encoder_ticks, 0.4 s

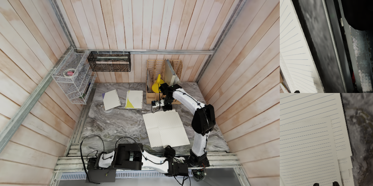R joints 24 112 98 -75 -2 -62, 343 -143 117, 0 6 -100, 100 -6 0, 16. L joints -97 125 82 -33 -46 20, 68 -142 23, 69 -25 -68, -63 25 -74, 55. Camera -113 68 884, 63 -2 -77, -2 -100 1
2325,3323,3169,1199,2025,1340,16,949,3467,2977,1669,1527,2279,55

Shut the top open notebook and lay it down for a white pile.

2300,3517,3263,1198,2037,1181,16,949,3467,2977,1669,1527,2278,55
